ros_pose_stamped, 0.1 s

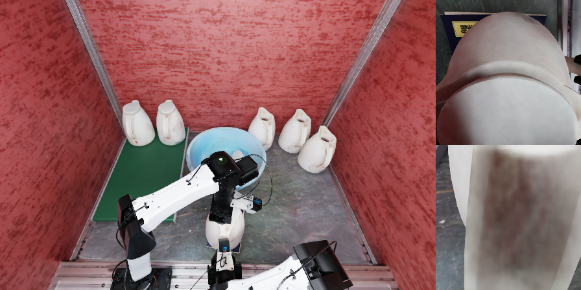R 61 26 113, 83 3 -55, 5 -100 3, 24. L 164 25 221, 1 -3 -100, -98 18 -2, 76. Camera -125 66 867, 67 -3 -74, -2 -100 3
right_pose: {position: {x: 0.0612, y: 0.0259, z: 0.1125}, orientation: {x: -0.880, y: -0.030, z: -0.474, w: 0.001}}
right_gripper: {position: 0.0238}
left_pose: {position: {x: 0.1640, y: 0.0252, z: 0.2214}, orientation: {x: 0.641, y: -0.767, z: 0.016, w: 0.005}}
left_gripper: {position: 0.0758}

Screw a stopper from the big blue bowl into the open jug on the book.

right_pose: {position: {x: 0.0599, y: 0.0279, z: 0.1129}, orientation: {x: -0.882, y: -0.030, z: -0.470, w: 0.007}}
right_gripper: {position: 0.0000}
left_pose: {position: {x: 0.1600, y: 0.0322, z: 0.2215}, orientation: {x: 0.576, y: -0.817, z: 0.004, w: 0.000}}
left_gripper: {position: 0.0583}
